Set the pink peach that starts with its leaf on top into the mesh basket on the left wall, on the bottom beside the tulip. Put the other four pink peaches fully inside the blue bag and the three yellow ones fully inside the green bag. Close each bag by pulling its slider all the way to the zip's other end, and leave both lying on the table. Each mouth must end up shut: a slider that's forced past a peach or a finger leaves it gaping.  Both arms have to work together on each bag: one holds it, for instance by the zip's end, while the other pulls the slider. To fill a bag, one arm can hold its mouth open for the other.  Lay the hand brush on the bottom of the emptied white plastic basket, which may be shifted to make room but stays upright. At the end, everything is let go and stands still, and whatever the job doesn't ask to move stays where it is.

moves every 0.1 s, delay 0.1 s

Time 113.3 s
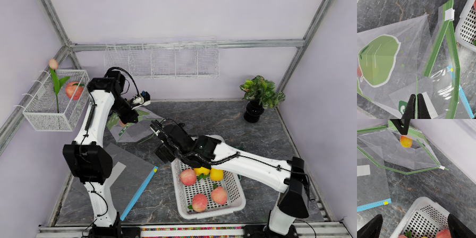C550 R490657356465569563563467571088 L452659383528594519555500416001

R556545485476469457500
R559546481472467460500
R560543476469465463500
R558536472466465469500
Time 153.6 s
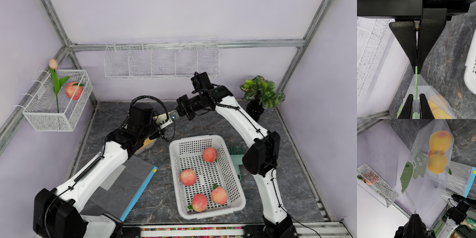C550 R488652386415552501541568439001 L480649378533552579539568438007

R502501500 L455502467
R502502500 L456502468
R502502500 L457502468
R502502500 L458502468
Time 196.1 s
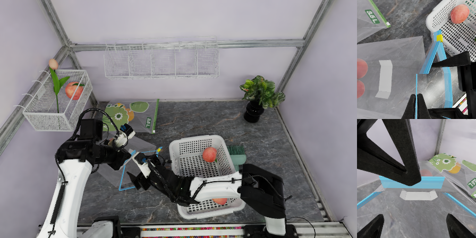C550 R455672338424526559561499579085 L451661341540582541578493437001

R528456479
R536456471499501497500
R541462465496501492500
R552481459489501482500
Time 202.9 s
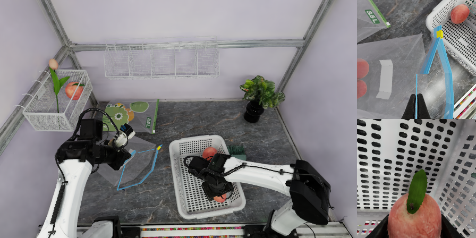C550 R537696321516598507591482537062 L451661341540582541578493437001

R491422492506498507490
R478435493513491513490
R464450497519484517490
R449462500525480521490
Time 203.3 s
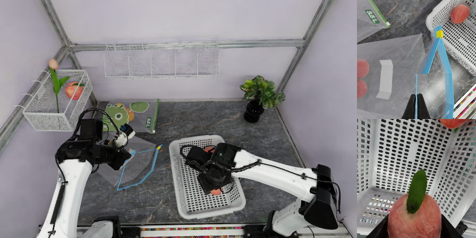C550 R528677319503599517589490544062 L451661341540582541578493437001

R435463507528478525490
R425457511532478531490
R420450511533478534490
R419444507534480537490
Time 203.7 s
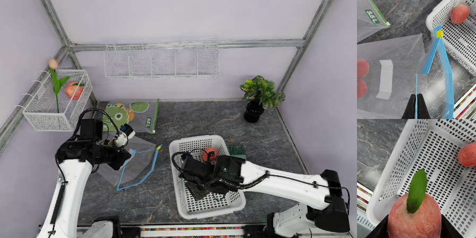C550 R510670318475590537577496564062 L451661341540582541578493437001

R418438505534482538490
R418436508534485540490
R418433513533487542490
R422442526531493541490
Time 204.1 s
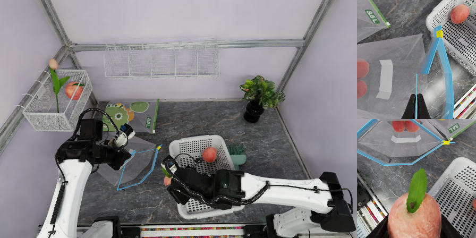C550 R488660319442565550564497577062 L451661341540582541578493437001

R425452536528496539490
R435467538522499532490
R446474537517500527490
R457479528513499523490
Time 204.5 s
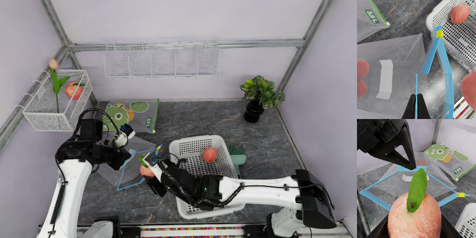C550 R469660330429539559562495578062 L451661341540582541578493437001

R463483521510498520490
R472489513508498518490
R480496508506499515490
R483502506504499513490
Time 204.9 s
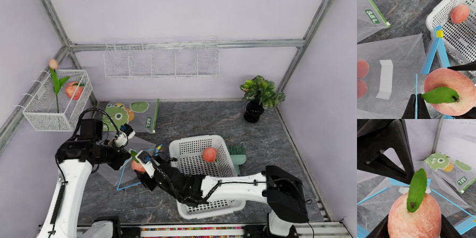C550 R461666335426531560562495579062 L451661341540582541578493437001

R485510506502499510490
R484512509500499507490
R484512510499499505490
R487499506500499507490
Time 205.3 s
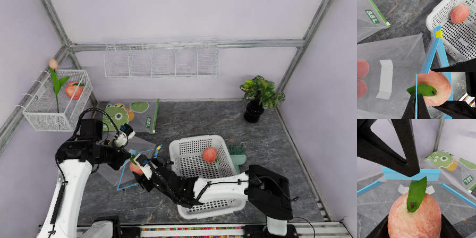C550 R458675337426531560561495579062 L451661341540582541578493437001

R488486504501500509490
R491480503501500509490 L502500499
R492480503501500509490 L502500499
R492480503501500509490
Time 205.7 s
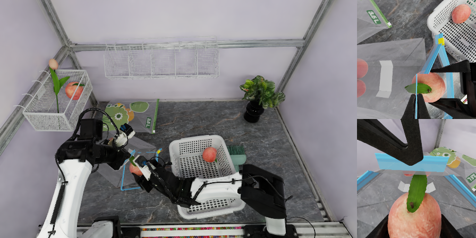C550 R457678337426532559561495579062 L451661342539582541578494438001

R492481503501500508490
R493482502501500508490
R495486501500500506490
R497492500500500504490
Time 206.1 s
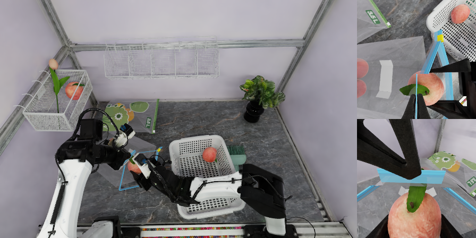C550 R455674338424527559561498579062 L451661341540582541578494437001

R499497499
hold
hold
hold
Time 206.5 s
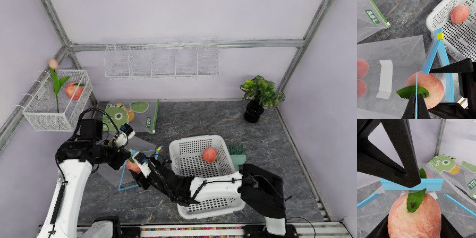C550 R455672338424525559561499579062 L451661341540582541578493437001

hold
R500502499500500499528
R500502499500500499528
R500502499500500499520
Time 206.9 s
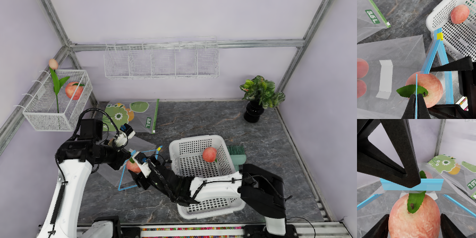C550 R455672338424525559561499579088 L451661341540582541578493438001

R501502500
hold
hold
hold
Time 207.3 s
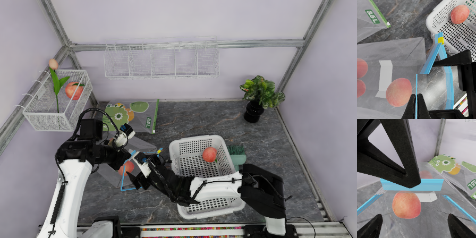C550 R455672338424525559561499579088 L451661341540582541578493438001

hold
R507491495500500500500
R513481490501500501500
R522465484
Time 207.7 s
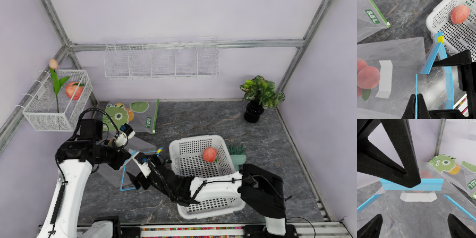C550 R455673338424526559561499579088 L451661341540582541578493438001

R530448478
R539438470499501499500
R546441465495501494500
R561466463488501482500
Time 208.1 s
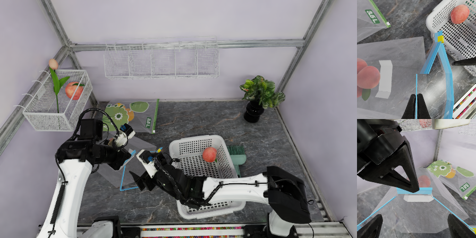C550 R464653330423524559561501580088 L451661341540582541578493438001

R571489464483502472500
R575517491488504463500
R577537516496506457500
R577554536499505454500
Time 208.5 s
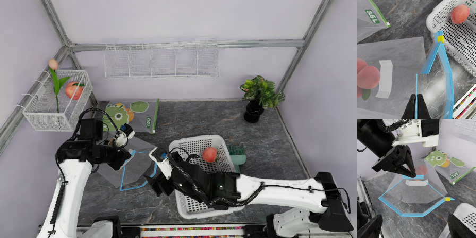C550 R480647324429543556561497579088 L451661341540582541578493438001

R577556546500503454500
R575548543498499457500
R571543538496496460500
R570541533492493462500
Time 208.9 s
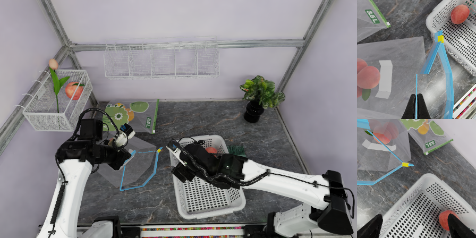C550 R502662341458568560562473574088 L451661341540582541578493438001

R569541531490492464500
R566537526486490468500
R563533522484489471500
R549525514485489478500
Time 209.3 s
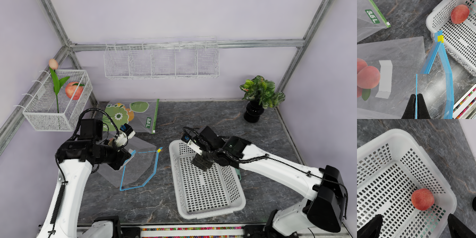C550 R527675356487585551549461578088 L451661341540582541578493438001

R538520507487490483500
R521512498490491489500
R509506493493493493500
R503501492496494496500
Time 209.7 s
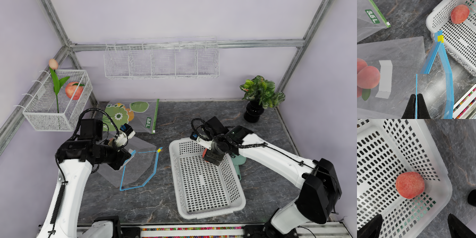C550 R536680360496590543540462584088 L451661341540582541578493438001

R502500493497496498500
R503500494497497498500
R503500494497497498500
R502500495498498499500
